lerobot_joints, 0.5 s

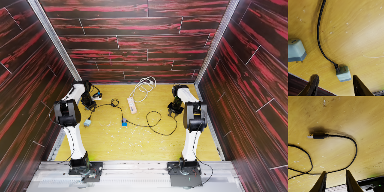R joints 1 117 93 -78 -7 36, 335 -272 81, -23 12 -97, -57 -82 3, 33. L joints 7 126 109 -79 -3 44, 396 361 86, -12 5 -99, -61 -79 3, 57. Camera -128 -64 891, 63 1 -78, 0 -100 -1
{"right_j1.pos": 0.9, "right_j2.pos": 117.5, "right_j3.pos": 92.9, "right_j4.pos": -78.2, "right_j5.pos": -7.3, "right_j6.pos": 35.6, "right_grip.pos": 36, "left_j1.pos": 6.7, "left_j2.pos": 125.5, "left_j3.pos": 108.7, "left_j4.pos": -78.8, "left_j5.pos": -2.7, "left_j6.pos": 44.1, "left_grip.pos": 62}

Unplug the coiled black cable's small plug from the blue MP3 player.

{"right_j1.pos": 0.9, "right_j2.pos": 115.1, "right_j3.pos": 94.0, "right_j4.pos": -77.9, "right_j5.pos": -7.2, "right_j6.pos": 35.7, "right_grip.pos": 35, "left_j1.pos": 4.1, "left_j2.pos": 119.5, "left_j3.pos": 105.2, "left_j4.pos": -77.6, "left_j5.pos": -2.6, "left_j6.pos": 40.5, "left_grip.pos": 61}
